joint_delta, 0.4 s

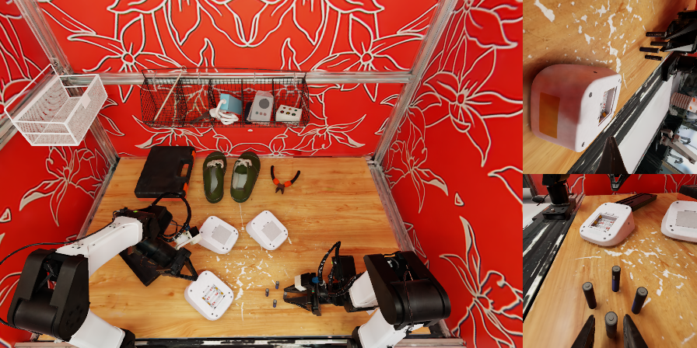R joints 7 94 9 23 -71 -60, 161 -127 35, 6 95 -30, 100 -6 -1, 24. L joints -11 91 54 -65 44 15, 191 145 100, -27 -66 -70, -25 -65 71, 0. Camera -110 -45 873, 67 0 -75, 0 -100 0

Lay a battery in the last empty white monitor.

R503503503506500500499
